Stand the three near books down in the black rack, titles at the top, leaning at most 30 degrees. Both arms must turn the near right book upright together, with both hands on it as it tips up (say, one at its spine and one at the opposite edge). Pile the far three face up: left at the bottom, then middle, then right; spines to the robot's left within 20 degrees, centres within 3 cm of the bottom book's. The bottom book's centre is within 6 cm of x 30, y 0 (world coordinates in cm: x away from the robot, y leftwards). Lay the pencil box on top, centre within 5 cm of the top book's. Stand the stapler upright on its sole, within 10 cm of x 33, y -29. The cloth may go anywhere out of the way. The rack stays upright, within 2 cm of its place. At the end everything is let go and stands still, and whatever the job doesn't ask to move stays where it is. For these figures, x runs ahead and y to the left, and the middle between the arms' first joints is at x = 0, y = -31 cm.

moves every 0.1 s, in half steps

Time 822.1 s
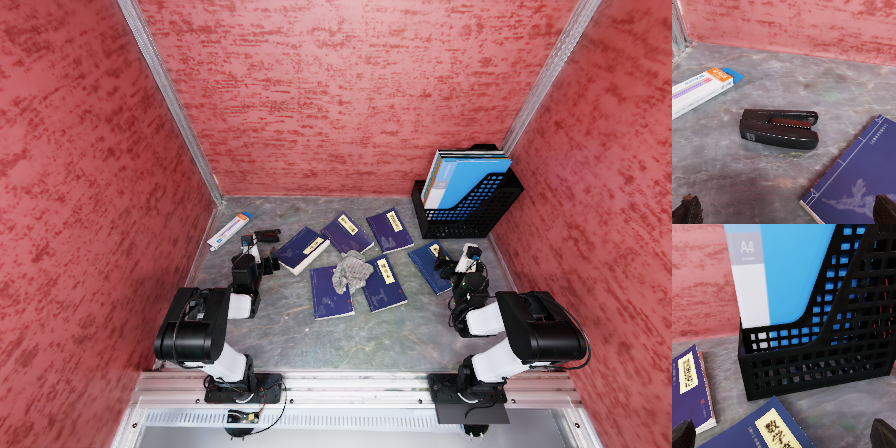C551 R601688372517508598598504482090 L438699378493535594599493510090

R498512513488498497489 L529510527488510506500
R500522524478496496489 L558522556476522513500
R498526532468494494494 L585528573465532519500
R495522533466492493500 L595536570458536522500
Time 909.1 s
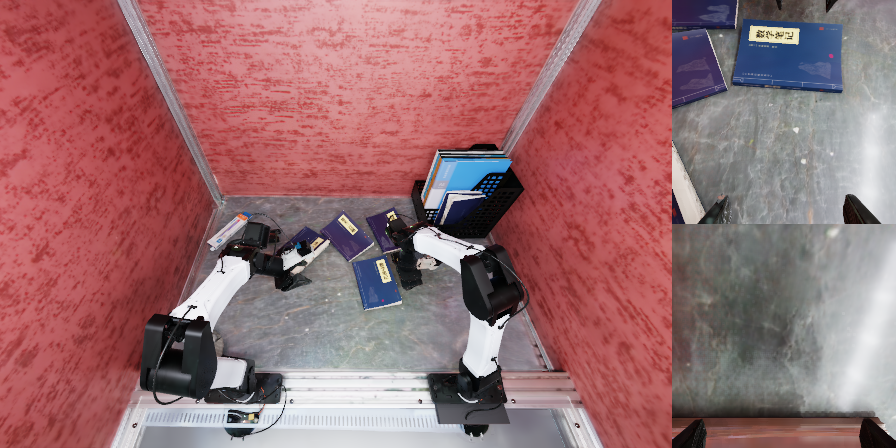C551 R562715360510599501520499402079 L483684348574565519526498403058

R500500496
R500504496
R499504497
R499504497
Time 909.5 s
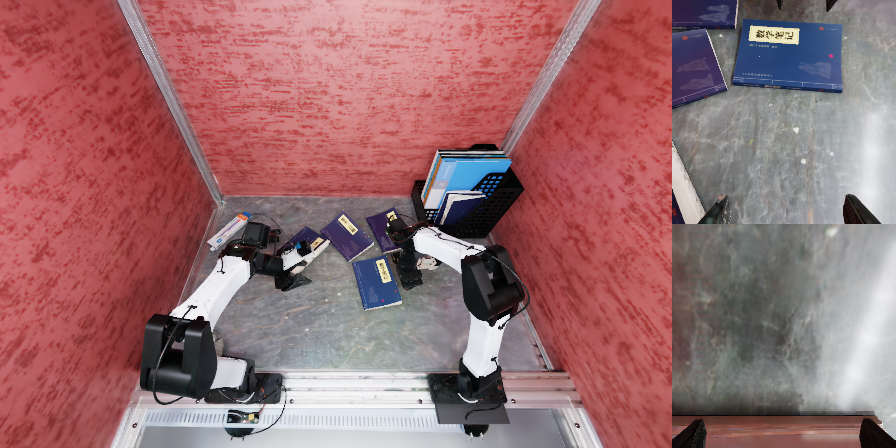C551 R562714360510600500520498402079 L483684348574565519526498403058

R499504497
R501504498
hold
hold
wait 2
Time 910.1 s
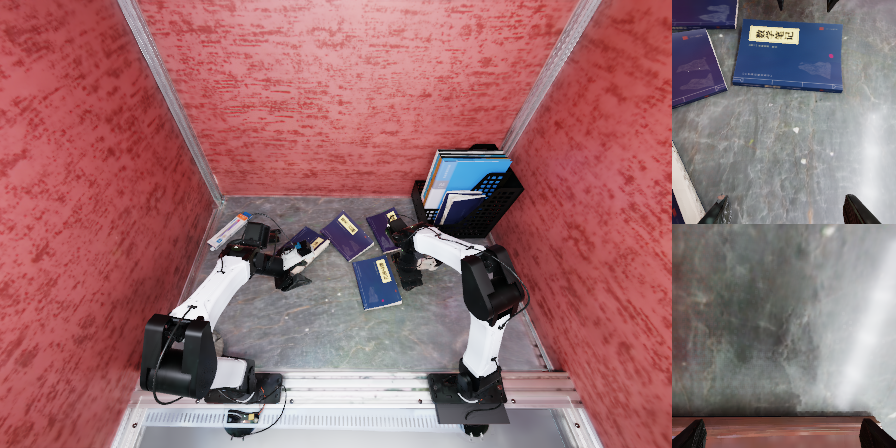C551 R562715359510600500520498402079 L483684348574565519526498403058

R494480499493482510481 L512508512486490496500
R487458498486464520481 L524514525475478492500
R481458502483448532489 L536520537464470487500
R473464505484438539500 L542518542460466486500
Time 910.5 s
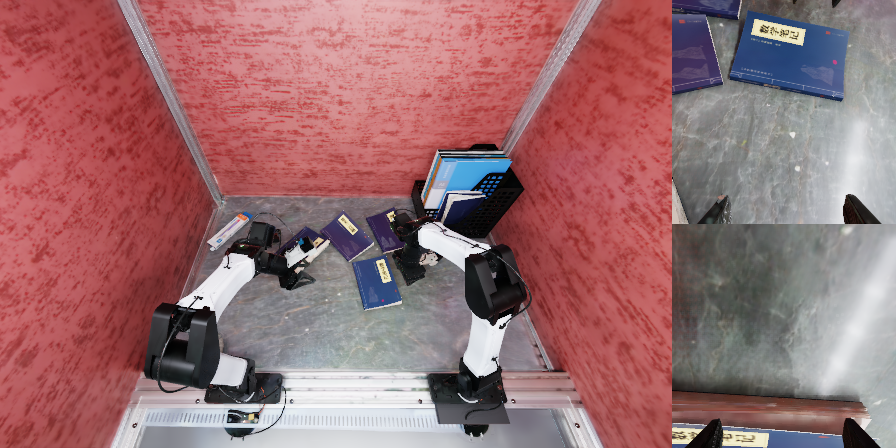C551 R561711360500600496534496406061 L486688350574565516534484407058

R470484497485432541500 L545514546460462486500
R469496494486430544500 L546512548460460486500
R468498498489430546500 L548510549460460486500
R468498502492430549500 L548514549459460487500
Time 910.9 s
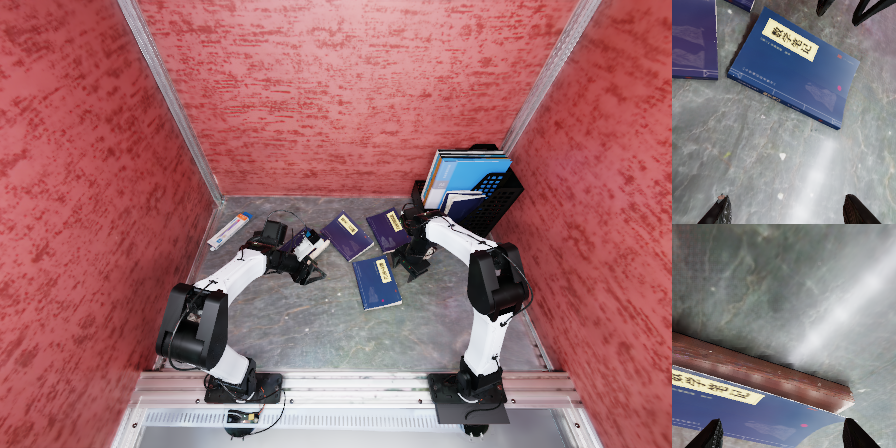C551 R559708360483598488561501421061 L493692354576563514547461421058

R466496506499432553500 L548516547459458487500
R465492508505434555500 L549516545459458487500
R466490511510436558500 L550516544459458487500
R466488515515438558500 L552518545459458487500
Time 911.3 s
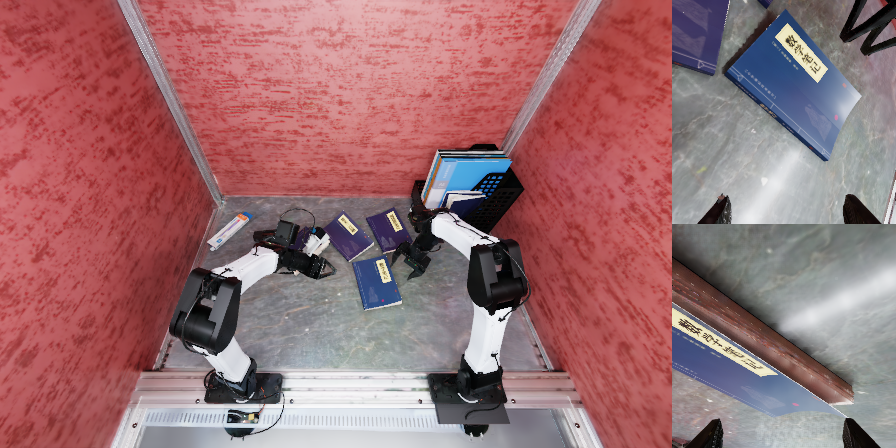C551 R557707362464591482579520442061 L500696358577562512556441442058

R469488519520442560500 L555514544459458487500
R471488519525444560500 L555512542459460487500
R472488522531448561500 L556510540459460487500
R474486527534450563500 L555512537459460487500
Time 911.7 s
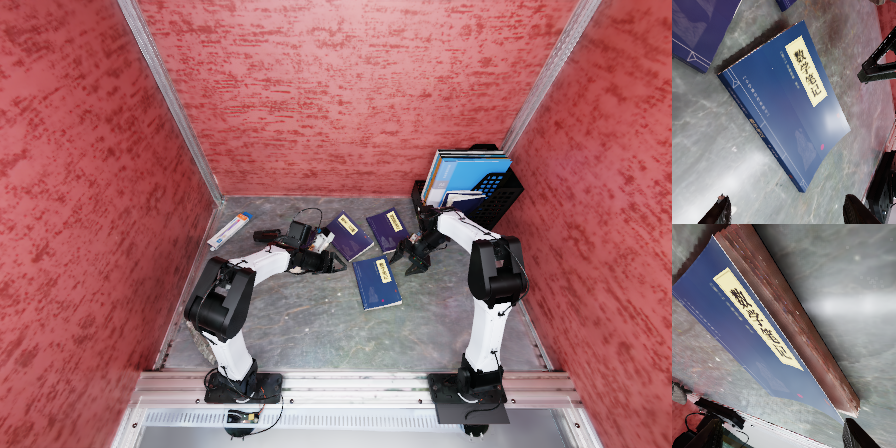C551 R555705364445581480581546465061 L508700361579560511560427468058

R477484531541452564500 L558516532458460487500
R478482536545456563500 L559520530458460487500
R481504535550460563500 L560528528458460487500
R484526539554464563500 L560536528458460487500
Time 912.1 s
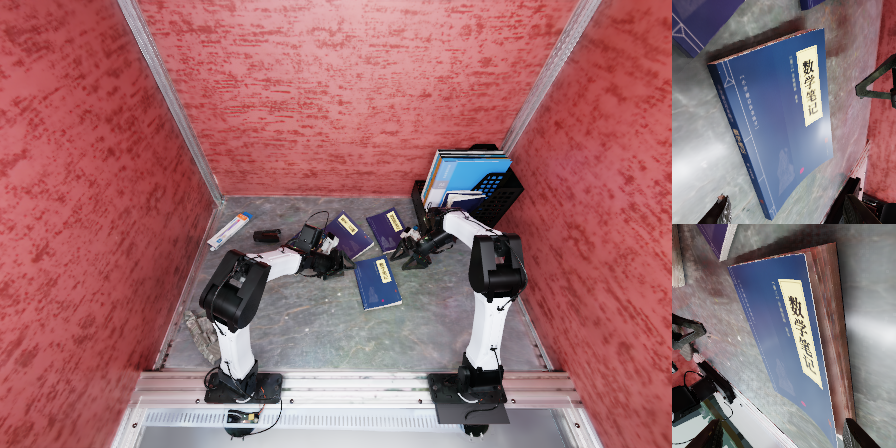C551 R555704368429568483570571492061 L517706362580559509559419498058

R484526530541474548500 L543524527471468491500
R484520519528484533500 L525506527487478494500
R481504511517490521500 L512490526500486496500
R484500510510494516500 L509488524505490498500
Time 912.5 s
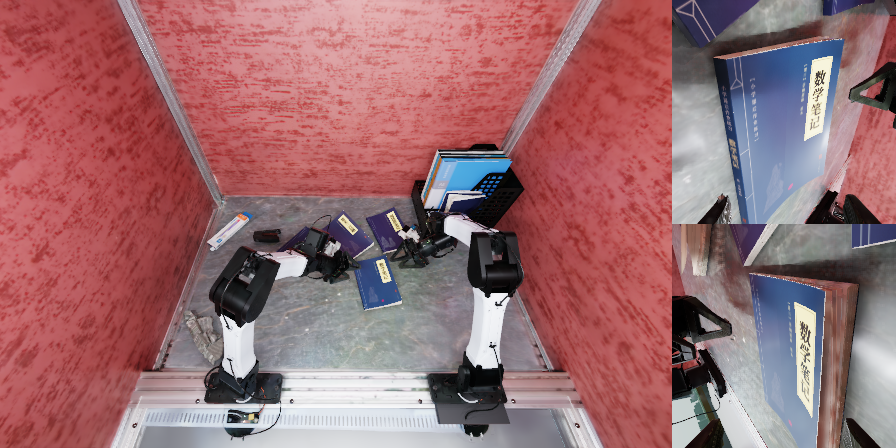C551 R554707370422560485560580507061 L520709363581557509556418513058

R486502507505496513500 L508490521507492499500
R488504507501498512500 L507492519506494501500
R490504506500500509500 L506494516506496501500
R493502506 L505496509
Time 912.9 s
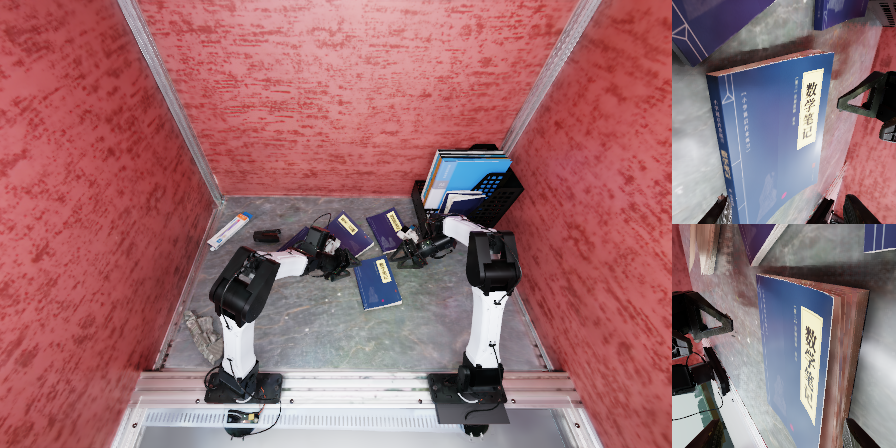C551 R553708370419557485556582508061 L521708365581557513555418513058

R495498506
R498496504 L501504498
L499504497
L499504497
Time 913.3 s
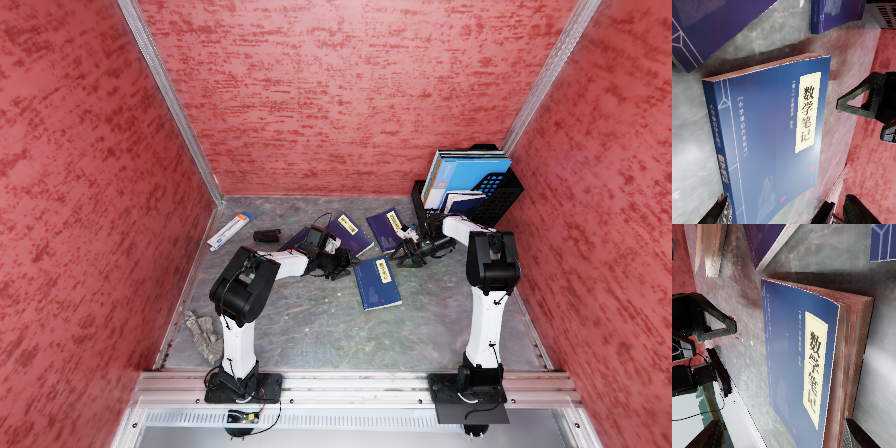C551 R553707371418556486555583509061 L521708366581557514556418512058

L499504497
L499504497
hold
L499504497
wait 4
R501528503499498497500 L505528498
R503554504499496497500 L512552499500498500500
R503552504 L510550498
R504550500 L505546498
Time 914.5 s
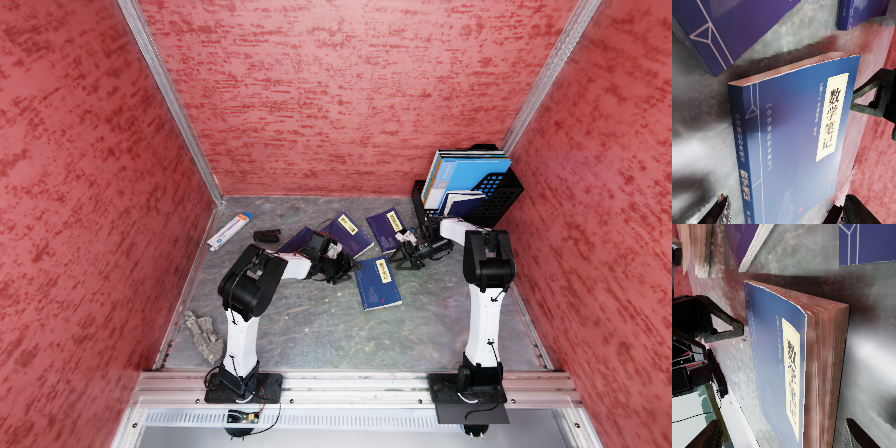C551 R553713372418555484555583507061 L522715365581558512557419513058

R504538502 L502532505
R503536499505496498500 L501526507505496498500
R502540496 L501526503
R500534491 L498526499
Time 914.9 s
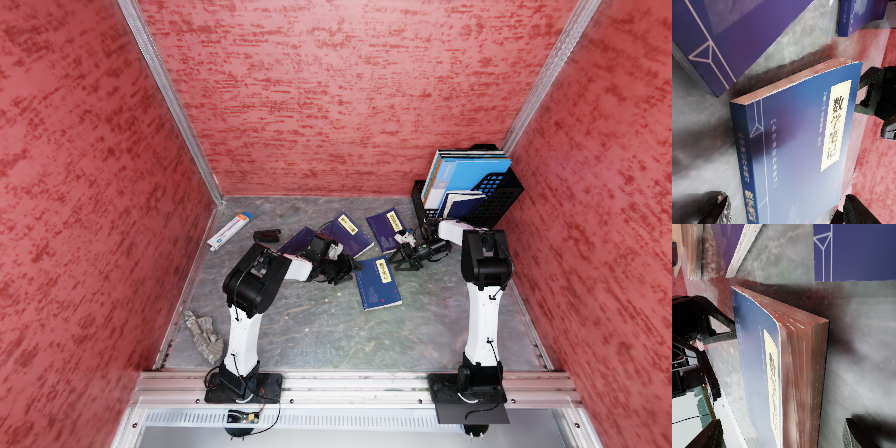C551 R553716373418555485555583509060 L523717367582555515554416509058

R500526491 L495528496496496505500
R496520489 L499526493493496506500
R491520487 L503524493493496506500
R484518486498498499500 L511520492493498506500
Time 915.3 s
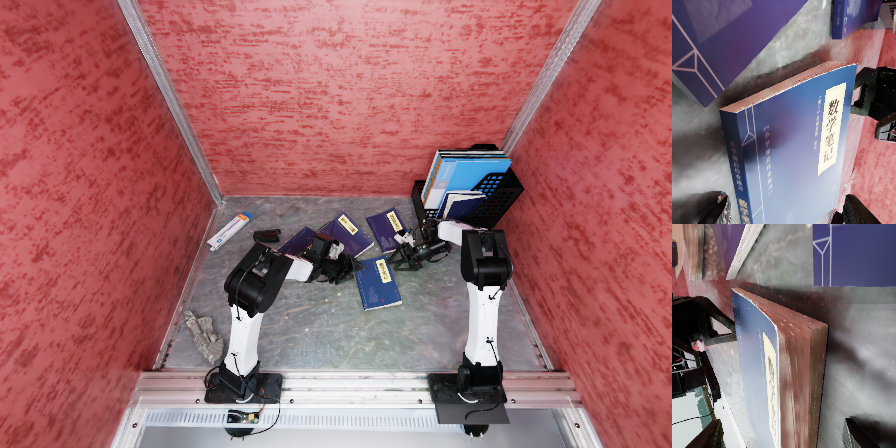C551 R552716373417554485553584510060 L524716367583554515553416508058

R479516483 L514518493493498506500
R484516483 L512518494493498506500
R486514482 L509516495493498506500
R488514483498498495500 L509514495494498504500
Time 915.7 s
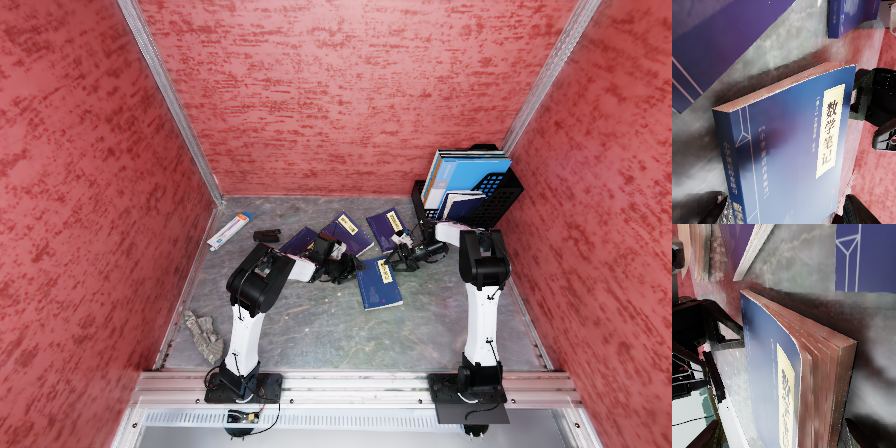C551 R550716372416553485552585509060 L526716367583554516553416508058

R486512482498498495500 L512510497494498504500
R482510482498496495500 L515506496495500502500
R480506482 L519502498
R480506482499494497500 L519502498
